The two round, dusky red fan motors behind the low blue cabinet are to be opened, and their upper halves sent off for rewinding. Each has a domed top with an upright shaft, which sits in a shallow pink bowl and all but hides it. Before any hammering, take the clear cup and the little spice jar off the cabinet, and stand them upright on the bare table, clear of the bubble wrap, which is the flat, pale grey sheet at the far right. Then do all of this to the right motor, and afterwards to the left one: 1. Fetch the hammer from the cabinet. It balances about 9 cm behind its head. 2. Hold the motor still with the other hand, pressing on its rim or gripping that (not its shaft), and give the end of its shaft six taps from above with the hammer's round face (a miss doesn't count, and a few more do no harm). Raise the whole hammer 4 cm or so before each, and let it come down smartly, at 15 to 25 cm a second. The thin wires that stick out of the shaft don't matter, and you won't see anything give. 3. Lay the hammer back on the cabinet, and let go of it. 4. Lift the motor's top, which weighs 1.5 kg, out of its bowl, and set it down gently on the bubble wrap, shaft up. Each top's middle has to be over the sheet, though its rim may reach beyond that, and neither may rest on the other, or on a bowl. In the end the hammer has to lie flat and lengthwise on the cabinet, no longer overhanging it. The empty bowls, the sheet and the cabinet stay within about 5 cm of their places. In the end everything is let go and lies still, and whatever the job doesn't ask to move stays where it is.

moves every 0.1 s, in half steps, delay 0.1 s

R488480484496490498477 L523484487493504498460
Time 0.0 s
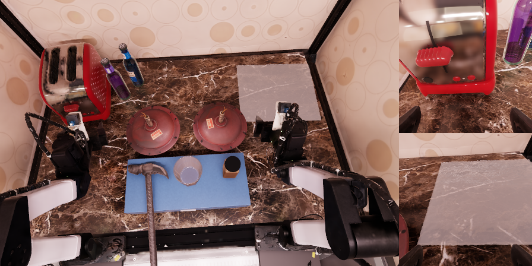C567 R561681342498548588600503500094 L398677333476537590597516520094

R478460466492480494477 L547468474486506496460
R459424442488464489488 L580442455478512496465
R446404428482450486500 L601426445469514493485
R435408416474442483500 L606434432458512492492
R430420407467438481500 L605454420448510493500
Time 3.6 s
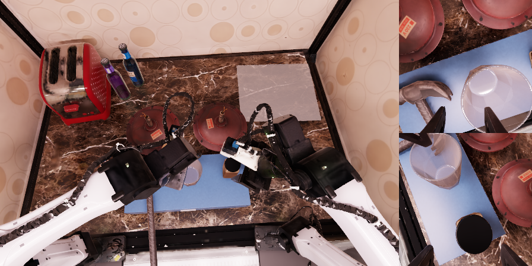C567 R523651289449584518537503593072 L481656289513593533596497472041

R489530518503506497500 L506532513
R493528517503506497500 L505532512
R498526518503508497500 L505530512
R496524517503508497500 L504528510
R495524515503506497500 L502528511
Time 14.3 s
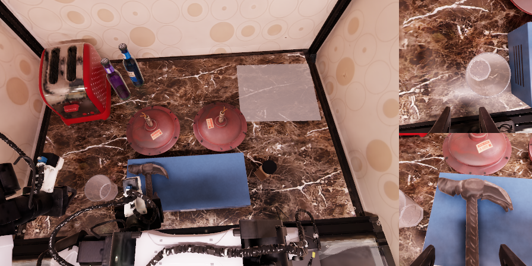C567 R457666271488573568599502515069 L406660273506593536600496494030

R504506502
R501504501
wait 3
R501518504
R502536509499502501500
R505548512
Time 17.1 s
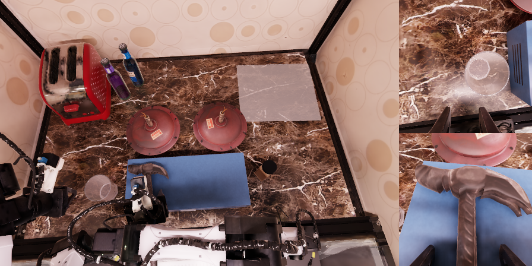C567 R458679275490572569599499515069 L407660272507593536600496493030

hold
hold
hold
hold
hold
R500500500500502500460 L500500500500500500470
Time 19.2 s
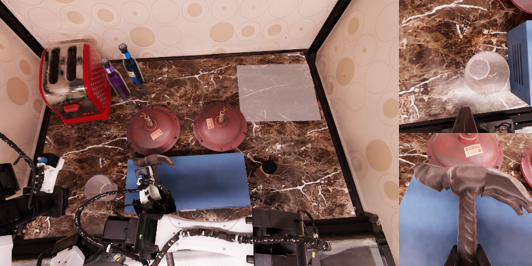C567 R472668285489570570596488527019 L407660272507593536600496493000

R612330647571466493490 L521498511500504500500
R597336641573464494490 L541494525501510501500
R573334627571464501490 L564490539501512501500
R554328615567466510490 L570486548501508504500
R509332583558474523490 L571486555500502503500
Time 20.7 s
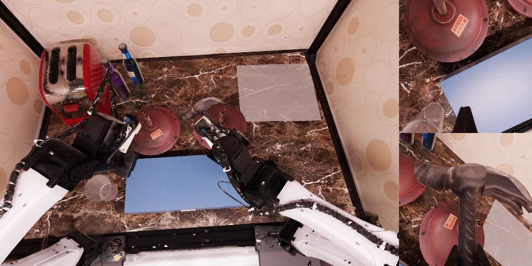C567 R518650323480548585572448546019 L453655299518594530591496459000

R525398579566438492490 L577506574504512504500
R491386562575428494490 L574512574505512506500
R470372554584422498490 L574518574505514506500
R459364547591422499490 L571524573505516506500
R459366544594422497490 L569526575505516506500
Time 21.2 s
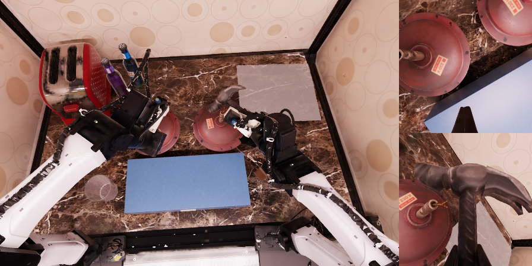C567 R532654334465544583549433556019 L469658314520593529588496452000

R465368536597424494490 L569530575504518504500
R471368531598424493490 L569534575504518504500
R473370524600424489490 L570542572503518506500
R473370518601422487490 L568548568503518506500
R474370513603422483490 L565560560501516504500
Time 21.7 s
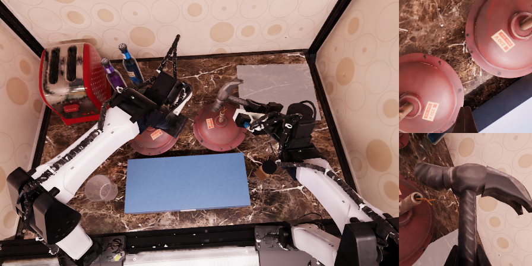C567 R536655342444530577527418551019 L483663330522593530583498444000

R475366511604420482490 L559570557500516506500
R478364509603424480490 L544576544500512506500
R483376502599430482490 L535580533501508504500
R482398492587438484490 L523570517500506503500
R478422482577444485490 L520560514
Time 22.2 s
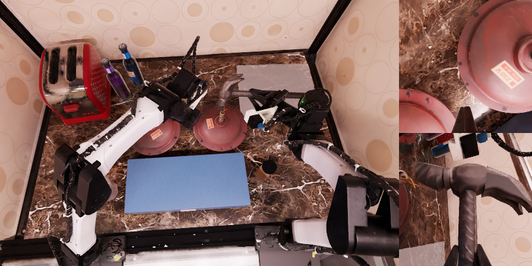C567 R538650348426515566507405529019 L491675339522593529580499440000

R476444476562454488490 L514556509
R477458475553462493490 L510556505498504504500
R482452476546468497490 L504548499497504505500
R484448479541472498490 L503542495495504507500
R486444478537474499490 L500536492495504507500
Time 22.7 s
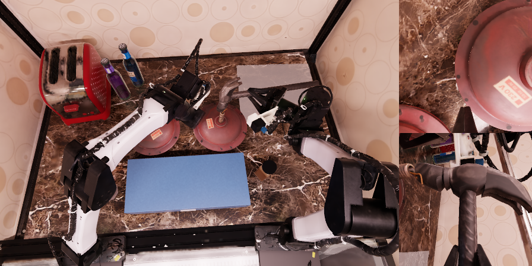C567 R537651348420511559501402519019 L493679341524592530580499440000

R486444478537476499490 L500534492495502507500
R487446479535476501490 L500532492497502505500
R487446479534478499490 L500532492495502507500
R488450481533478500490 L499530493497502505500
R488454484528482499490 L497522494497502505500
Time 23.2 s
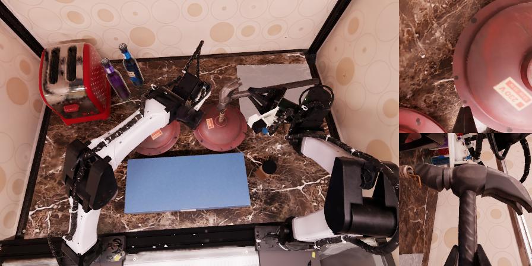C567 R536649347418508556500401514019 L494682341523593529579499439000

R490460485524484500490 L495510497
R492468491518490500490 L496500501
R495478494514494501490 L496498501
R499488499508500500490
R503496503
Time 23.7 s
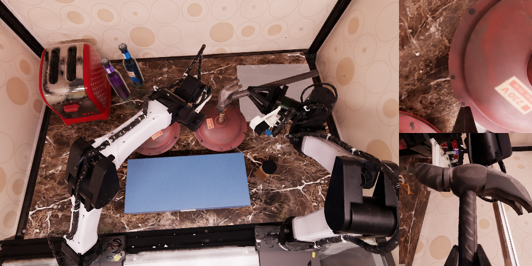C567 R534643345413501550500400502019 L493683340522594527579499438000

R504504504
R504506507496504501490
R504508507494504500490
R504508504494504500490
R503506503
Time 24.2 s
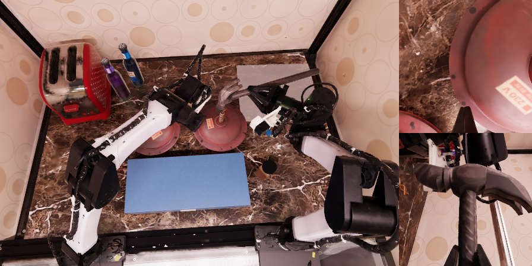C567 R534643345413501550500400502019 L493683340522594528579500438000

R503506503
R503504503
hold
hold
hold
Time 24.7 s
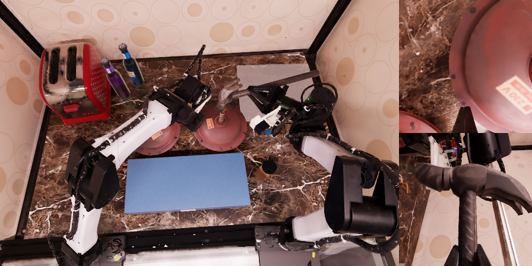C567 R535644346414502551500400505019 L493683340522594528579500438000

R499496499
R499494499
R499494499
R506416497536498495490 L508510500
R513336496568498493490 L517524504
R511392501551500494490 L513534499499500501500
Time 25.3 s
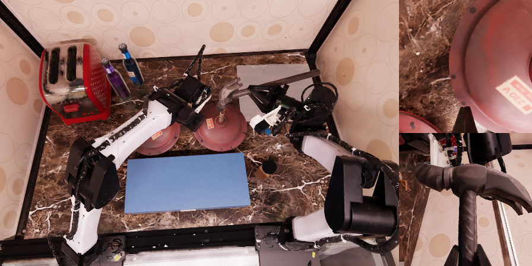C567 R536641347414500551499400499019 L493683340522593528579500438000

R507470496524500497490 L507544493494500505500
R498564489489498502490 L499554484490500506500
R496630493461498505490 L494558481488500508500
R496660493450500507490 L490562477487498509500
R496664487447502507490 L490564477485498510500
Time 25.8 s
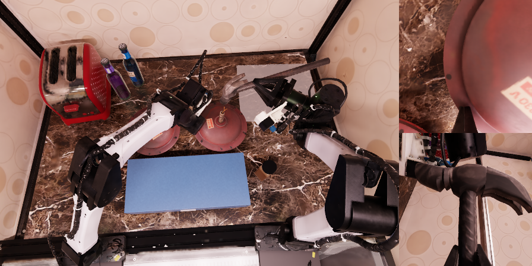C567 R537643347414498550499400495019 L493688339520595525578500438000

R496646477452502506490 L493558480487498509500
R496632471454502506490 L493558480487498509500
R496496487501502499490 L493558480487498509500
R499376501539500492490 L493558480487498509500
R497344497549500491490 L493558480487498509500
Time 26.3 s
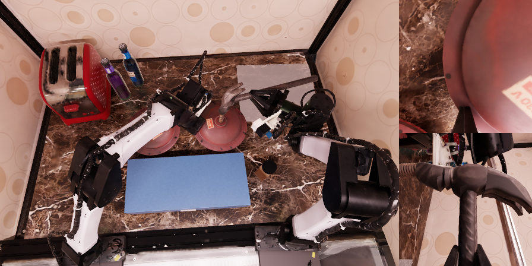C567 R538650347414501552501400504019 L493688339520595525578500438000

R497318494559500491490 L493558480487498509500
R495406488533500495490 L493558480487498509500
R496516493497500500490 L493558480487498509500
R499608501466500504490 L493558480487498509500
R500654506450502507490 L493558480487500509500
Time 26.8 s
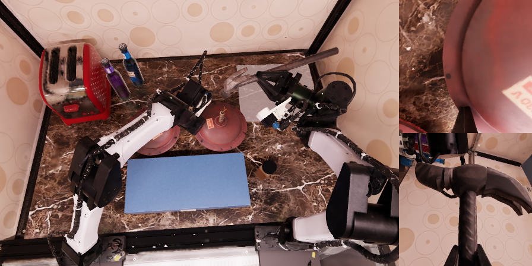C567 R537630347413493549497402480019 L493688339520595525578500438000

R499672499443504508490 L493558480487500509500
R496666490444504507490 L493558480487498509500
R497646481450504507490 L493558480487498509500
R497632476454504506490 L493558480487498509500
R496496487501502499490 L493558480487500509500
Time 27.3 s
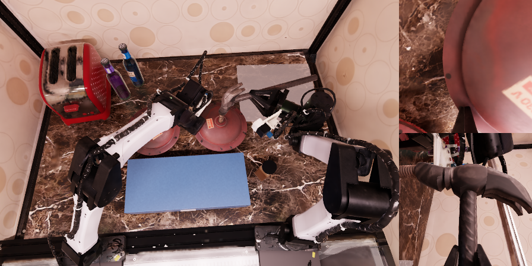C567 R538651346414501551502400505019 L493688339520595525578500438000

R497376503539502492490 L493558480487498509500
R497342500550502490490 L493558480487498509500
R497318497559502491490 L493558480487498509500
R496408493533502495490 L493558480487498509500
R496520496496502501490 L493558480487498509500
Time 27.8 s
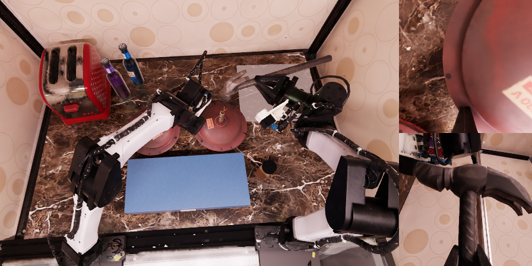C567 R538628347414492550497402478019 L493688339520595525578500438000

R497610503464502505490 L493558480487500509500
R500656506449502508490 L493558480487500509500
R499670499443504508490 L493558480487498509500
R496662490444504507490 L493558480487498509500
R495644480450504507490 L493558480487498509500
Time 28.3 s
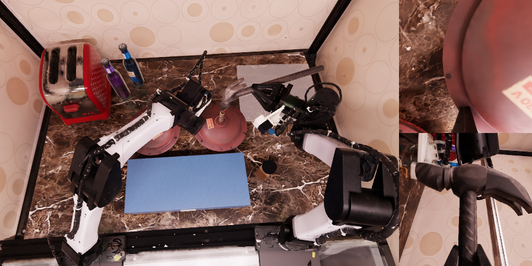C567 R538649347414501551500400502019 L493688339520595525578500438000

R494632473456502505490 L493558480487500509500
R495496488503500497490 L493558480487500509500
R497374503539500492490 L493558480487498509500
R494342500549500491490 L493558480487498509500
R495318494559500491490 L493558480487498509500
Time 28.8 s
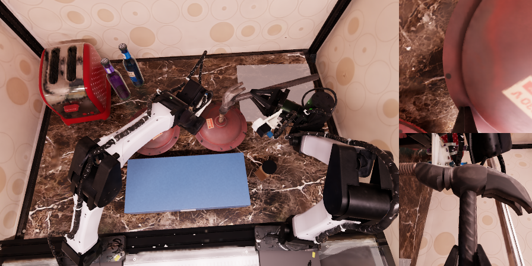C567 R538643348414499551500400497019 L493688339520595525578500438000

R494408490533500495490 L493558480487498509500
R495518494497500500490 L493558480487498509500
R496610501466502504490 L493558480487498509500
R498654504450504507490 L493558480487500509500
R499672499443504508490 L493558480487498509500
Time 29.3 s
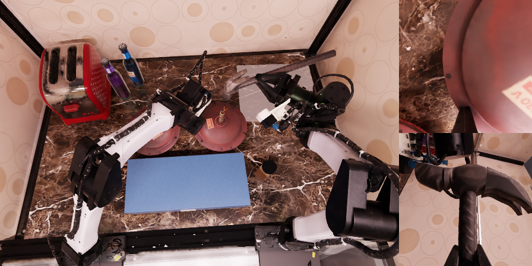C567 R538636347413495550497401486019 L493688339520595525578500438000

R496666493443504508490 L493558480487498509500
R495646483450504507490 L493558480487498509500
R494634476454504506490 L493558480487498509500
R494508487499502499490 L493558480487500509500
R494398503532500493490 L493558480487498509500
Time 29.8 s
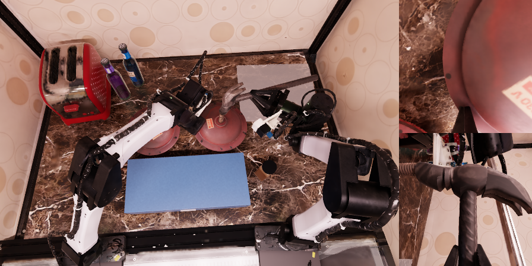C567 R538651347414501551502400504019 L493688339520595525578500438000

R494402503529500493490 L493558480487498509500
R494410503527500494490 L493558480487500509500
R495446494519500497490 L493558480487498509500
R493488493 L493558480487498509500
R493504495 L493558480487498509500
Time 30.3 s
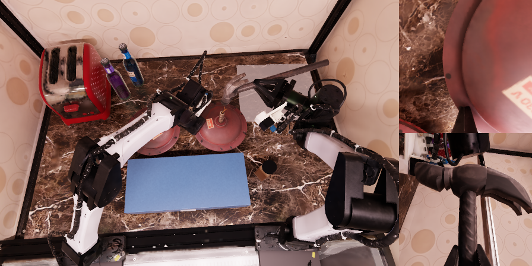C567 R538638348414496551498400490019 L493688339520595525578500438000

R493504495 L493558480487500509500
R493502495 L493558480487498509500
R496504496 L493558480487498509500
R499504496 L493558480487498509500
R500502497 L493558480487500509500
L493558480487498509500
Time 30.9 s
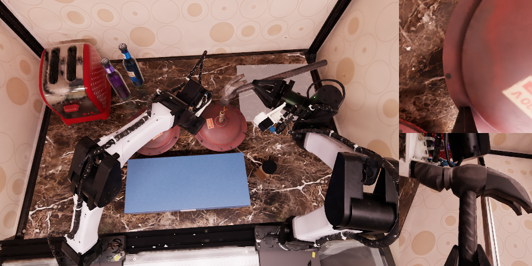C567 R537639347414497551498400491019 L493688339520595525578500438000

R501496499 L493558480487500509500
R501496499 L493558480487500509500
R500496500 L493558480487498509500
L493558480487498509500
L493558480487498509500
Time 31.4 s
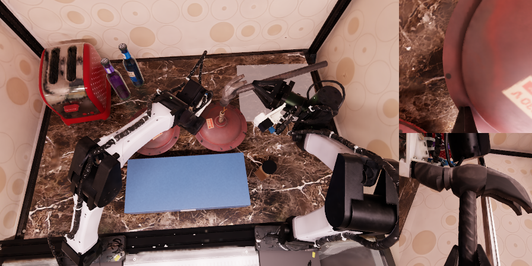C567 R537639347414497551498400491019 L493688339520595525578500438000

L493558480487500509500
R499440496517500498490 L493558480487500509500
R498382491536500495490 L493558480487498509500
R497436497520500498490 L493558480487498509500
R500506508500500500490 L493558480487498509500
R501588513476500503490 L493558480487500509500
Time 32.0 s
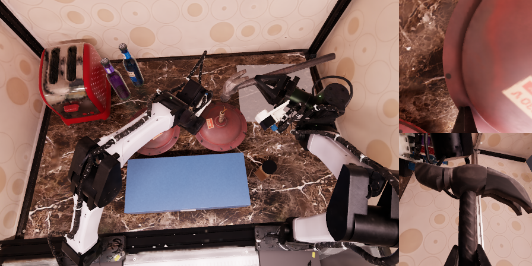C567 R537629345414492551497402480019 L493688339520595525578500438000

R503642516456500505490 L493558480487500509500
R502668509447500507490 L493558480487498509500
R501664501447500507490 L493558480487498509500
R499648490452500506490 L493558480487498509500
R498632483457498506490 L493558480487498509500
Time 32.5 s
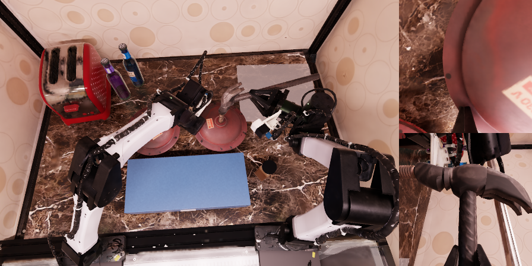C567 R537651346415502553501400506019 L493688339520595525578500438000

R497496494503496497490 L493558480487498509500
R498374510542496492490 L493558480487498509500
R498342507550496490490 L493558480487500509500
R497316503560496489490 L493558480487500509500
R497406500534496493490 L493558480487498509500
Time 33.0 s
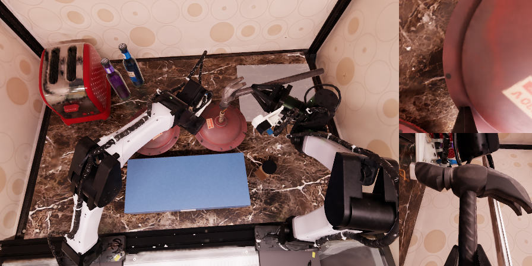C567 R538634347415495553498401488019 L493688339520595525578500438000

R498518504499496499490 L493558480487498509500
R499610511467494502490 L493558480487498509500
R501656513452496506490 L493558480487498509500
R501670504446498505490 L493558480487498509500
R499662496449498506490 L493558480487498509500
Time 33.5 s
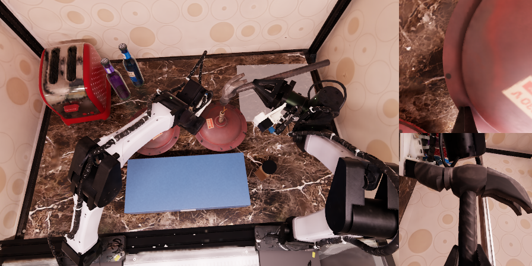C567 R537644346415499552499400496019 L493688339520595525578500438000

R498642486454498506490 L493558480487498509500
R497630481459498505490 L493558480487500509500
R497496494504496499490 L493558480487498509500
R498374510542494492490 L493558480487500509500
R498342507550494490490 L493558480487498509500
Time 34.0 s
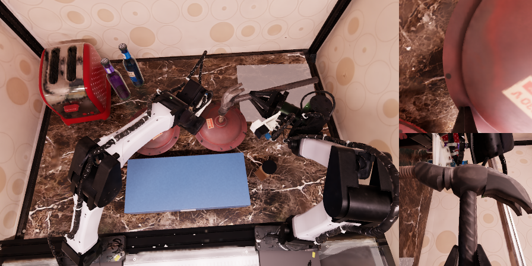C567 R537650346416502554501400504019 L493688339520595525578500438000

R497316503559494491490 L493558480487498509500
R497404497534494493490 L493558480487500509500
R497516500499494499490 L493558480487500509500
R500610508469496501490 L493558480487498509500
R501654513452498506490 L493558480487498509500
